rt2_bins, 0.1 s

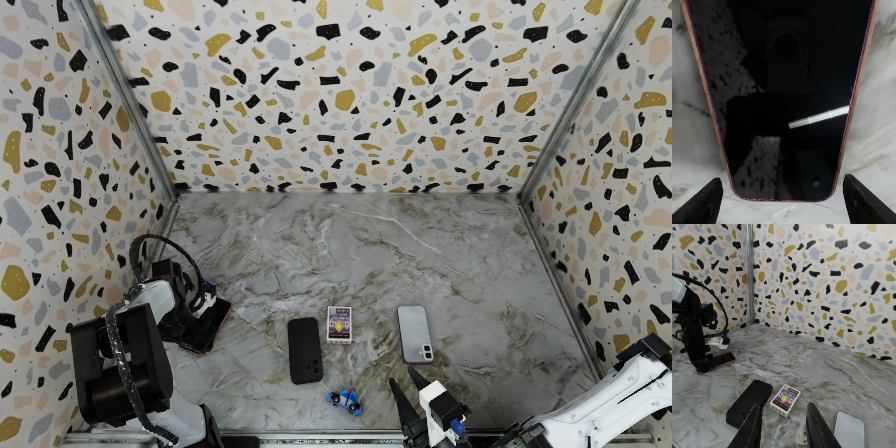R 57 -55 287, 88 48 -1, 48 -87 8, 31. L 236 391 25, 3 2 -100, -33 -94 -3, 82. Camera -138 62 889, 65 -1 -76, 0 -100 1

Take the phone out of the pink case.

0 128 128 128 128 128 128 173 128 128 128 128 128 128 26
